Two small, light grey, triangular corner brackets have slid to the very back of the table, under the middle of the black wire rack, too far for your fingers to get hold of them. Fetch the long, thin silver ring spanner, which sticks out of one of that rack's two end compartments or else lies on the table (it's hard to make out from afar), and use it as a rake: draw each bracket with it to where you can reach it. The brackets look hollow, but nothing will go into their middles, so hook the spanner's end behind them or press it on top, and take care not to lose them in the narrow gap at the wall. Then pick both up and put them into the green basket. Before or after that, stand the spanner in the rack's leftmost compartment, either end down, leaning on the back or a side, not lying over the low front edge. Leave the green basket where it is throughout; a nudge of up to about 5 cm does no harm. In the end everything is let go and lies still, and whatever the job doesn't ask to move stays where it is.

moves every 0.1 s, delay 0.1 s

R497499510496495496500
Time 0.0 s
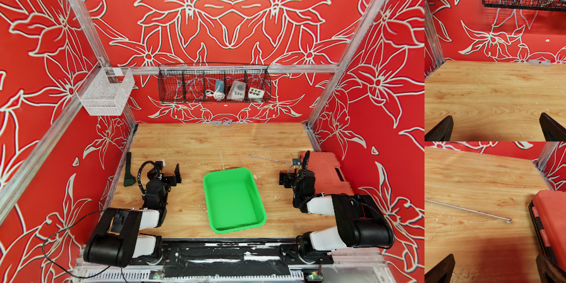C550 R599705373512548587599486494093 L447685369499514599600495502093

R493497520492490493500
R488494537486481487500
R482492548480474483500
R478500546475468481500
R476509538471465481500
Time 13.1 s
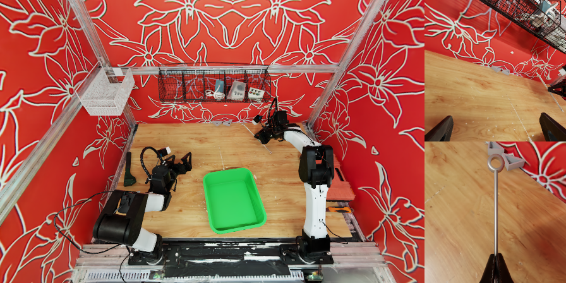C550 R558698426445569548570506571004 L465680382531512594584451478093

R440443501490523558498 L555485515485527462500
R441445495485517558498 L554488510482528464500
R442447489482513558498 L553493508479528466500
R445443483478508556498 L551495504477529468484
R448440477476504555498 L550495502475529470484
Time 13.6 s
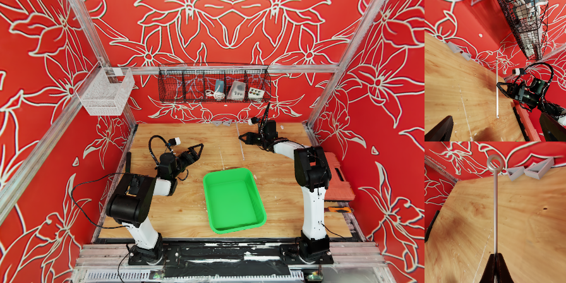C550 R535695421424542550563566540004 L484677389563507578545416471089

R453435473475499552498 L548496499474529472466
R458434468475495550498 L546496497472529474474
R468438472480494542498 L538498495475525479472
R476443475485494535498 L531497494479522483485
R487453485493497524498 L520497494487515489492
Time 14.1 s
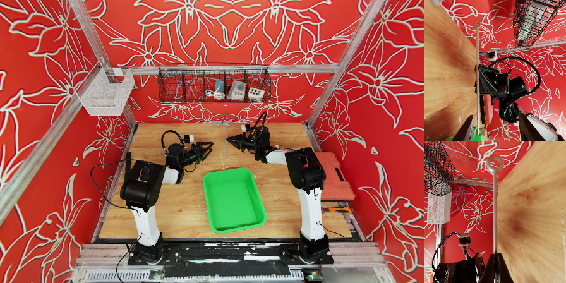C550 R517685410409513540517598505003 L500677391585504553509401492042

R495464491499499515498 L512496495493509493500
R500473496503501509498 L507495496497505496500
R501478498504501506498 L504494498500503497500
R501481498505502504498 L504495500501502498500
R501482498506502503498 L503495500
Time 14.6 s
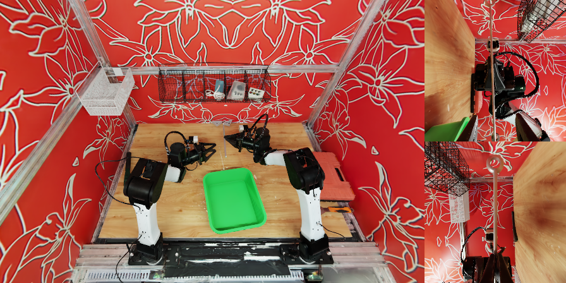C550 R515679408407503536502600497003 L503677389589502545501400502038

R501484498506502503498 L503497501
R501484499505502502498 L502498501
R500483500505501502498
R500486500504501501498
R500490501503501501498
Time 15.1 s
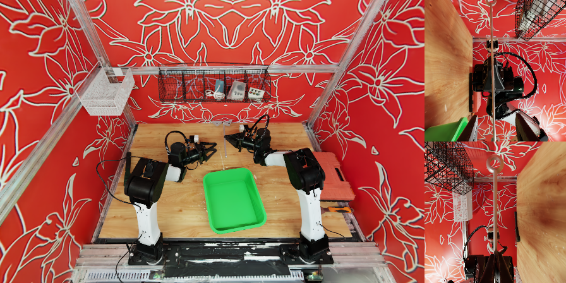C550 R515677407407500537500600500003 L504676390590501544500400501038

R500496501
hold
R500503501
R500503501
R500503500
R500503500
R500503500
R500503500
R500503500
R500503500
R500503500 L508499504
R500503500 L517497508
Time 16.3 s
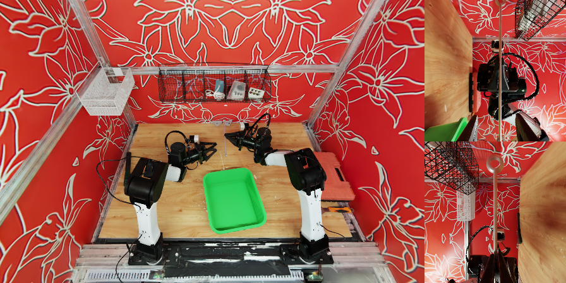C550 R515674407407498538499600502003 L504676390590500544500400501038

R500503500 L523496511501500501500
R500503500 L521498511
R500503500 L515502511
R500503500 L508505509498498502500
R500503500 L506506508498498502500
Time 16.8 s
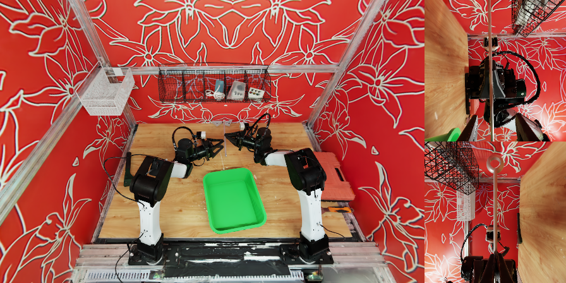C550 R515674407407498538499600502003 L513673392591499541500400498038

R500502500 L505505507499498502500
R500502500 L506504507
R500502500 L507503506
R500502500 L507503506
R500502500 L507503506
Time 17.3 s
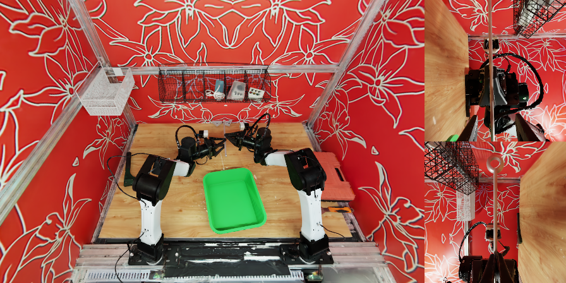C550 R515674407407498538499600502003 L516673394591499541500400498038

L505503505
L501504504
L499505503
L499505503
L499505503
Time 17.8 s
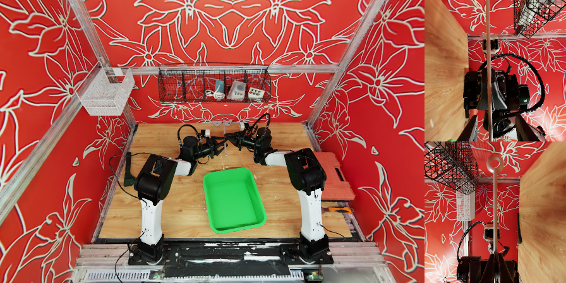C550 R515674407407498538499600502003 L518673395591500541500400498038

L499504503
L499503502
L499502501
hold
hold
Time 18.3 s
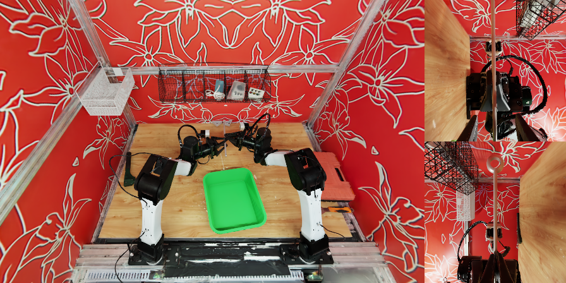C550 R515674407407499538499600502003 L518674396591501542502400499038

hold
L500500500500500500462
L500500500500500500462
L500500500500500500485
L500498500
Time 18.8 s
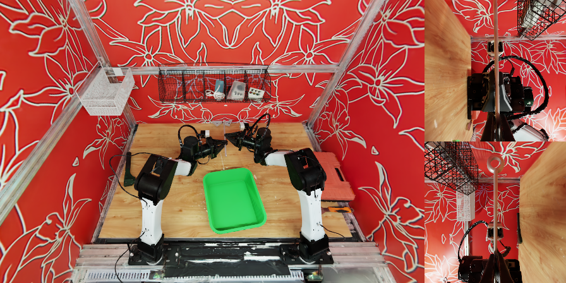C550 R515674407407499538499600502003 L518674396590502543502400499003

L500498500
L500498500
R500501500500500499540 L500498500
R500501501500500499540 L500498500
R500501500500500499540 L500498500
R500500500500500500528 L500498500
R500500500500500500522 L500498500
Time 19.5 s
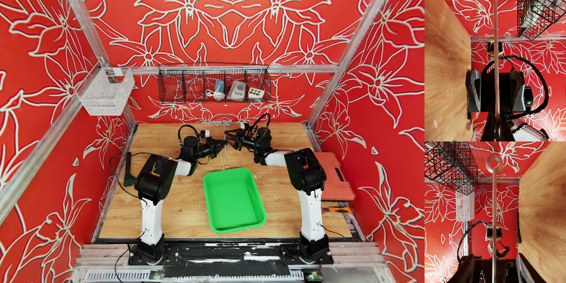C550 R515675407407499538500600502055 L518674396590502543502400499003

R500499500500500500508 L500498500
L500498500
L500498500
L500498500
R513488494502500501500 L500498500
R526476487505500501500 L500498500
R541477481506500500500 L500498500
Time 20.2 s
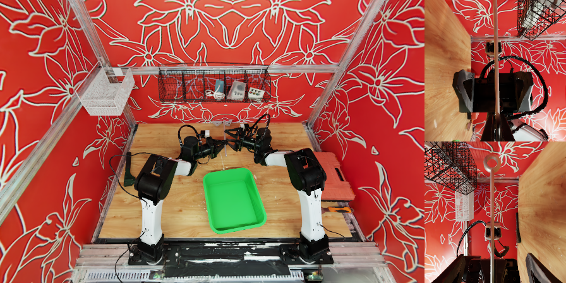C550 R516676406407500538500600500069 L518674396590502543502400499003

R552472480510500500500 L500498500
R559475482516501493500 L500498500
R560484482519500487500
R559491483525500476507 L504499509498497499497
R560497484528501469507 L509501518495494499497
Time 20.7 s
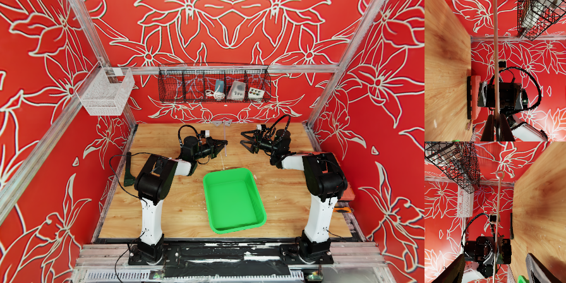C550 R537672401409504542509599510070 L518674396590501543502400499003

R560504485530501463508 L519505534489490498497
R559511484530501460500 L525514546483486498497
R559516484529501459506 L529522555477482499497
R560514486529502458500 L529528560473480499497
R562509488530503458507 L526531561472479499497
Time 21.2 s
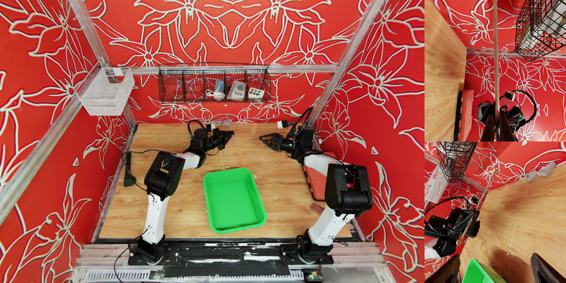C550 R562673397418525552550576542081 L528671411584501554496400508003

R563505490532503457505 L523534560472479500497
R563504490532503457506 L516538549475483501497
R562507489530503458500 L511541538479487502497
R553516491523502465505 L506543528483491503497
R545522495517501471500 L506542524487494503497
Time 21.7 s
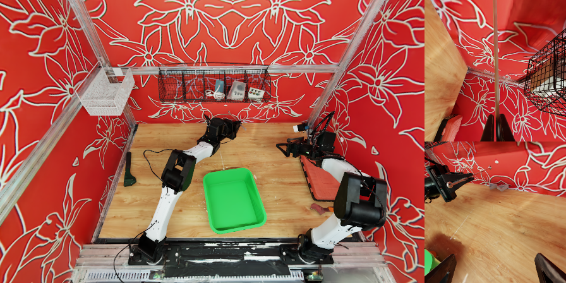C550 R587676395439539569579523557090 L538675432573511568489404527003

R527516498511500481500 L507539521490496503497
R514507500507499488500 L508536519492498503497
R506502502504499494500 L508534518493499503497
R503501501502500497500 L508532517494500503497
R503501501 L505527510495500503498
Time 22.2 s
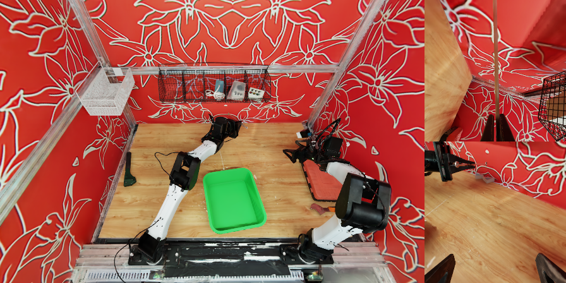C550 R595680393447542573581500559092 L541684441570515570488406532003

R503501501 L502524503495500503498
R502501501 L500520499495500503498
R502501500 L500514499496500502498
R502501500 L500514499496500502498
R501502500 L500514499496500502498
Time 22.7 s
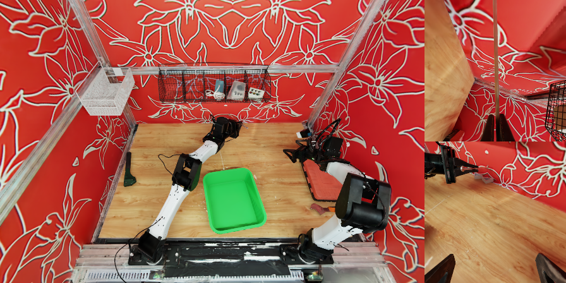C550 R596680394447542574581498559092 L542687443569517570489406533003

L500512500497500501498
L500510500
R500502500 L500507500
L500502500
hold
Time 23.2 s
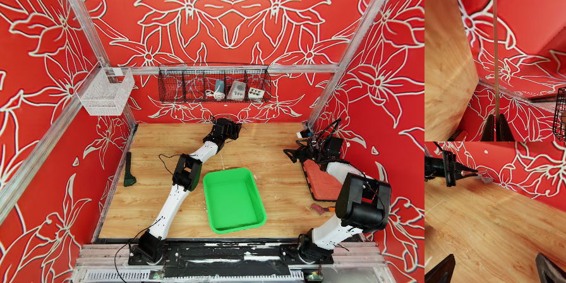C550 R596680394447542574581498559092 L541691443569520569491407536003

L500497500
L500497500
L500497500
L500497500
L500497500
L500497500
L500497500
L500497500
L500503500500500501498
L500509499499499501498
L501515499
L501520499498499502498
L501525499497499502498
